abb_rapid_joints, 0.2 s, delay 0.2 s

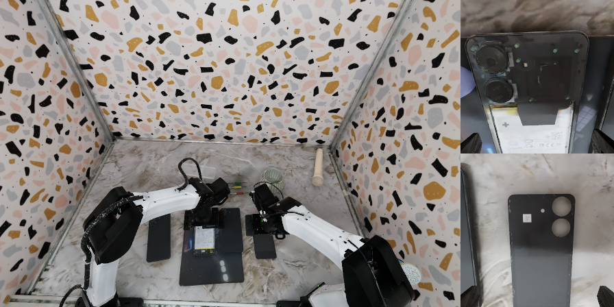R joints 31 82 49 -43 7 27, 248 -179 65, 27 2 -96, 6 -100 0, 100. L joints -46 116 82 -55 0 -50, 261 34 33, 3 -1 -100, 6 -100 1, 94. Camera -99 -40 831, 68 -1 -74, 1 -100 3
T_ROB_R: MoveAbsJ [31.0,81.6,48.5,-42.9,6.8,26.7], vmax, fine, tool0;
T_ROB_R: g_MoveTo 100.1;
T_ROB_L: MoveAbsJ [-46.2,115.9,81.9,-55.2,-0.3,-49.5], vmax, fine, tool0;
T_ROB_L: g_MoveTo 94.3;

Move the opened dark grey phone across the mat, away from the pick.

T_ROB_R: MoveAbsJ [29.6,83.7,54.5,-52.1,4.2,25.1], vmax, fine, tool0;
T_ROB_L: MoveAbsJ [-46.4,116.8,80.3,-53.7,0.1,-50.2], vmax, fine, tool0;
T_ROB_L: g_MoveTo 94.6;
